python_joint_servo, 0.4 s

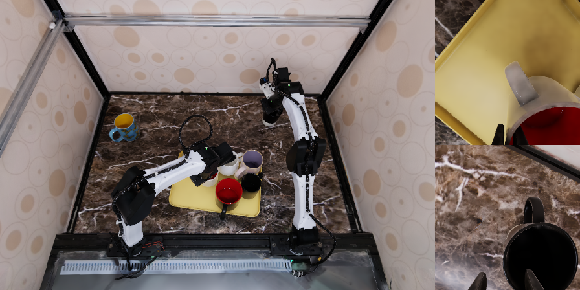R joints 6 142 144 -68 -3 -17, 565 -232 139, 40 10 -91, 40 -91 7, 36. L joints -50 108 84 -67 -14 -88, 249 65 96, 17 17 -97, 61 -79 -3, 7. Camera -105 20 997, 48 -2 -87, -1 -100 2
right.servo_j([0.112, 2.474, 2.513, -1.189, -0.055, -0.304])
right.gripper.move(0.036)
left.servo_j([-0.881, 1.882, 1.462, -1.176, -0.236, -1.534])
left.gripper.move(0.007)

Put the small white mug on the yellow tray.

right.servo_j([0.113, 2.475, 2.450, -1.123, -0.051, -0.297])
left.servo_j([-0.870, 1.853, 1.413, -1.131, -0.219, -1.506])
left.gripper.move(0.000)
